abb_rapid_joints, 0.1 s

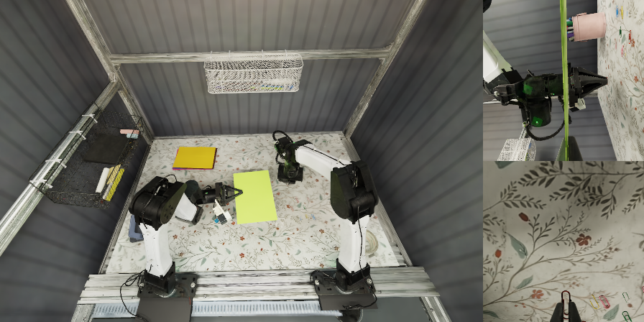R joints 20 120 93 -61 6 34, 386 -173 61, 7 -7 -100, -22 -97 5, 6. L joints -17 118 33 90 67 92, 300 48 133, 9 -100 3, 12 -2 -99, 0. Camera -79 23 821, 62 2 -79, -1 -100 -3
T_ROB_R: MoveAbsJ [20.2,119.8,92.9,-60.7,5.8,33.8], vmax, fine, tool0;
T_ROB_R: g_MoveTo 5.8;
T_ROB_L: MoveAbsJ [-17.1,117.7,32.6,90.0,67.1,92.3], vmax, fine, tool0;
T_ROB_L: g_MoveTo 0.4;

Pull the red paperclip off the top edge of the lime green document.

T_ROB_R: MoveAbsJ [20.9,108.8,80.8,-54.1,4.7,29.0], vmax, fine, tool0;
T_ROB_R: g_MoveTo 1.2;
T_ROB_L: MoveAbsJ [-11.4,114.6,29.3,79.3,69.5,94.5], vmax, fine, tool0;
T_ROB_L: g_MoveTo 0.0;
